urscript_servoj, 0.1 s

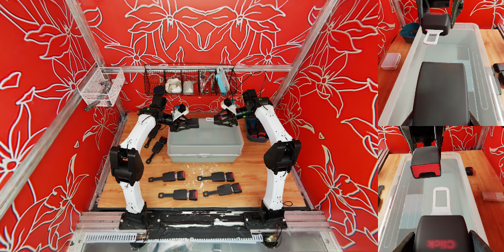R joints 8 121 125 -74 -62 -67, 425 -97 286, 5 89 -45, 100 -5 0, 53. L joints -12 109 104 -52 59 56, 403 73 274, 10 -90 -43, -100 -9 -4, 48. Camera -129 66 887, 65 0 -76, 0 -100 0
servoj([0.1460, 2.1055, 2.1843, -1.2864, -1.0777, -1.1629]) # right
rq_move(118) # right
servoj([-0.2111, 1.9019, 1.8111, -0.9041, 1.0279, 0.9759]) # left
rq_move(130) # left

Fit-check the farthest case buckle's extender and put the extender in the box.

servoj([-0.0186, 2.0332, 2.1179, -1.2238, -1.0997, -0.9568]) # right
rq_move(224) # right
servoj([-0.3259, 2.0026, 1.9556, -0.9091, 1.0001, 0.9266]) # left
rq_move(244) # left
